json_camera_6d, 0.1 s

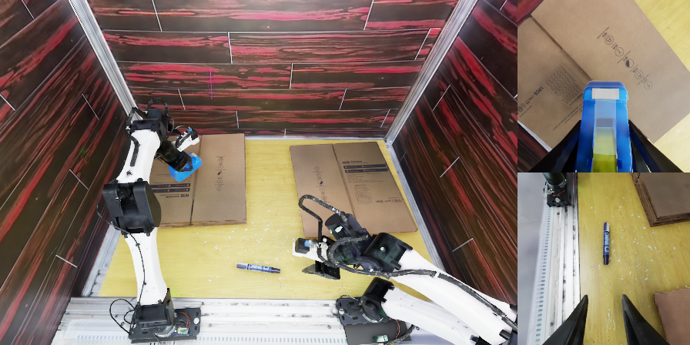R 138 260 734, -62 41 66, 12 -79 61, 43. L -273 -29 937, 25 37 89, 76 50 -42, 56. Camera 874, -1 -61 -79
{"right": {"position": [0.138, 0.260, 0.734], "rotation": [-0.772, -0.457, -0.442, 0.119, -0.787, 0.606], "gripper": 0.043}, "left": {"position": [-0.273, -0.029, 0.937], "rotation": [0.602, -0.783, 0.157, 0.758, 0.498, -0.421], "gripper": 0.056}}

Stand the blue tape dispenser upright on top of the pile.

{"right": {"position": [0.138, 0.260, 0.734], "rotation": [-0.770, -0.457, -0.445, 0.118, -0.787, 0.605], "gripper": 0.045}, "left": {"position": [-0.263, -0.053, 0.967], "rotation": [0.615, -0.775, 0.145, 0.754, 0.525, -0.394], "gripper": 0.040}}
